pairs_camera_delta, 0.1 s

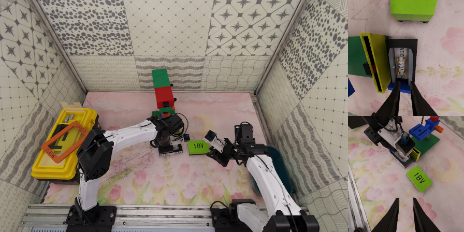R 162 159 793, -56 16 81, 54 -67 51, 28. L -38 153 897, 6 43 90, 17 89 -43, 21. Camera 883, 0 -60 -80

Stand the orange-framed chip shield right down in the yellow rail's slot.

R: position x=+0 y=+0 z=+0 rotation rx=+0.0 ry=+0.1 rz=+0.0 grip=-1 | L: position x=-19 y=-19 z=-42 rotation rx=+2.5 ry=+0.4 rz=-5.8 grip=-1
